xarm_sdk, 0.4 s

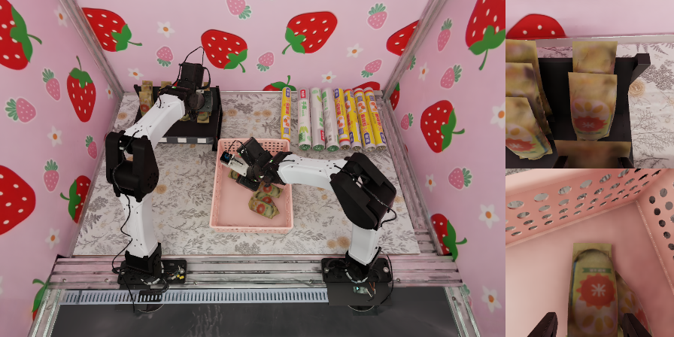R 305 29 60, 40 38 -83, 87 -43 23, 53. L 545 184 167, 68 -1 -74, -4 -100 -3, 32. Camera -167 -3 889, 51 1 -86, -1 -100 -1
right.set_servo_cartesian([304.8, 29.4, 59.9, 164.8, -30.2, 71.6])
right.set_gripper_position(483)
left.set_servo_cartesian([544.7, 183.9, 167.1, -178.0, -42.5, -3.7])
left.set_gripper_position(287)

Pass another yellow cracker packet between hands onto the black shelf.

right.set_servo_cartesian([316.1, 42.5, 57.2, 164.3, -31.8, 71.6])
right.set_gripper_position(485)
left.set_servo_cartesian([552.1, 183.3, 168.5, -178.1, -43.0, -3.7])
left.set_gripper_position(271)
